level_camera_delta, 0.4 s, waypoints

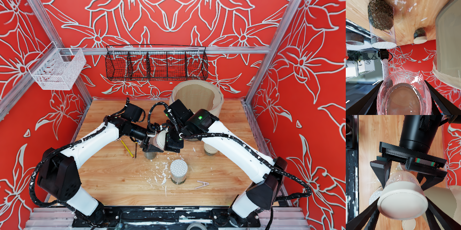R -30 598 371, -47 85 26, 6 -26 96, 78. L -47 639 381, 88 44 -16, 24 -12 96, 79. Camera 865, 0 76 65, 100 1 0

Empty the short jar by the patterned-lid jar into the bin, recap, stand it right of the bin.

R494510503480535510481 L501498499500501499479
